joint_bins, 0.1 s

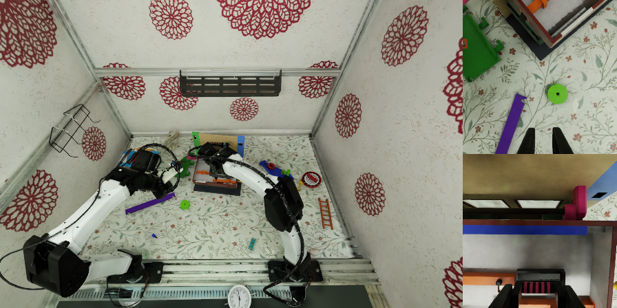R joints 43 116 103 -61 21 49, 373 -32 151, 48 -7 -87, -14 -99 0, 40. L joints -17 74 63 -54 10 28, 279 187 179, 37 -29 -88, -74 -67 -9, 15. Camera -130 -64 879, 64 0 -77, -1 -100 0

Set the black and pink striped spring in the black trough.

128 128 126 130 128 127 106 128 128 128 128 128 128 39
